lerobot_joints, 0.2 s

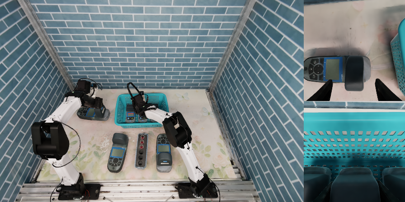R joints 37 133 103 -19 23 25, 513 -3 60, 71 5 -70, 6 -100 -1, 64. L joints -1 106 89 -42 2 3, 469 287 151, 52 -5 -85, -9 -100 0, 70. Camera -131 -52 890, 64 -2 -76, -2 -100 1
{"right_j1.pos": 36.7, "right_j2.pos": 133.3, "right_j3.pos": 102.8, "right_j4.pos": -19.0, "right_j5.pos": 23.0, "right_j6.pos": 24.9, "right_grip.pos": 68, "left_j1.pos": -1.3, "left_j2.pos": 105.8, "left_j3.pos": 89.1, "left_j4.pos": -42.1, "left_j5.pos": 2.1, "left_j6.pos": 3.4, "left_grip.pos": 74}

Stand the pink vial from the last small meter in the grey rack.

{"right_j1.pos": 36.7, "right_j2.pos": 133.3, "right_j3.pos": 102.8, "right_j4.pos": -19.0, "right_j5.pos": 23.0, "right_j6.pos": 24.9, "right_grip.pos": 56, "left_j1.pos": -1.2, "left_j2.pos": 106.6, "left_j3.pos": 90.0, "left_j4.pos": -43.4, "left_j5.pos": 2.6, "left_j6.pos": 3.9, "left_grip.pos": 75}
